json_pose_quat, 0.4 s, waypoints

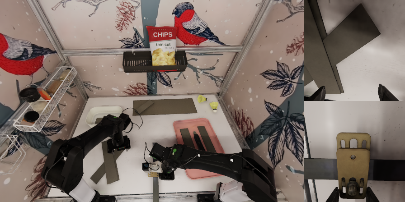R 124 -34 59, -3 21 -98, 100 -2 -3, 33. L 237 196 74, -14 4 -99, 24 -97 -7, 66. Camera -62 18 811, 68 -1 -73, -2 -100 -1
{"right": {"position": [0.124, -0.034, 0.059], "rotation": [0.084, -0.711, -0.696, -0.062], "gripper": 0.033}, "left": {"position": [0.237, 0.196, 0.074], "rotation": [0.028, -0.990, -0.124, 0.068], "gripper": 0.066}}

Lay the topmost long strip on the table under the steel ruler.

{"right": {"position": [0.107, -0.055, 0.059], "rotation": [0.138, -0.703, -0.693, -0.080], "gripper": 0.019}, "left": {"position": [0.248, 0.281, 0.054], "rotation": [0.006, -0.983, -0.178, -0.045], "gripper": 0.071}}
